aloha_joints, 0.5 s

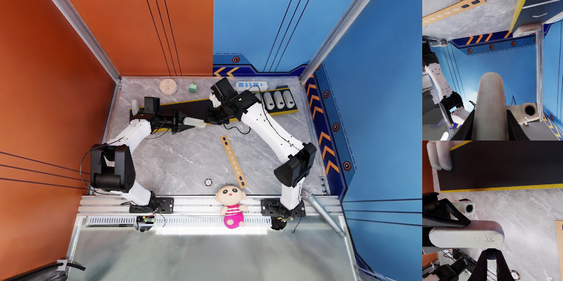R joints 39 119 117 -62 -20 39, 351 54 202, 13 54 -84, 13 -84 -52, 11. L joints -3 102 63 -20 78 -113, 350 122 180, 7 -98 -18, 99 4 16, 34. Camera 5 33 853, 36 0 -93, 2 -100 0
[-0.044, 1.777, 1.104, -0.355, 1.360, -1.977, 0.36, 0.684, 2.076, 2.049, -1.078, -0.352, 0.677, 0.12]

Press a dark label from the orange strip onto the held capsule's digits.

[-0.044, 1.777, 1.104, -0.355, 1.360, -1.977, 0.16, 0.704, 2.100, 2.048, -1.065, -0.342, 0.695, 0.00]
